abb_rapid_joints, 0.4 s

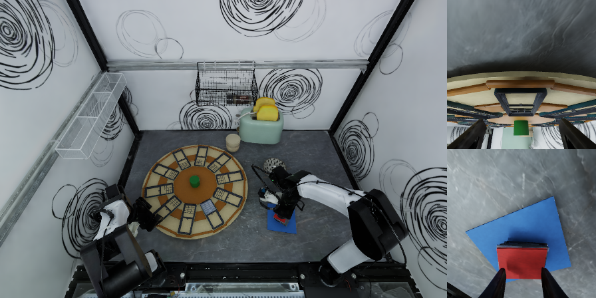R joints 31 91 54 -54 -1 -30, 223 -177 55, -1 -1 -100, 86 -51 0, 40. L joints 31 72 36 -46 27 -107, 214 351 67, 36 -32 -87, 67 75 0, 76. Camera -123 66 885, 64 0 -77, 0 -100 0
T_ROB_R: MoveAbsJ [30.5,91.4,54.3,-53.7,-0.8,-29.5], vmax, fine, tool0;
T_ROB_R: g_MoveTo 40.0;
T_ROB_L: MoveAbsJ [31.0,72.3,35.8,-45.7,27.5,-107.2], vmax, fine, tool0;
T_ROB_L: g_MoveTo 75.5;

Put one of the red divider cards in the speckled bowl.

T_ROB_R: MoveAbsJ [30.5,91.3,52.0,-50.9,-1.0,-28.8], vmax, fine, tool0;
T_ROB_R: g_MoveTo 39.9;
T_ROB_L: g_MoveTo 74.5;
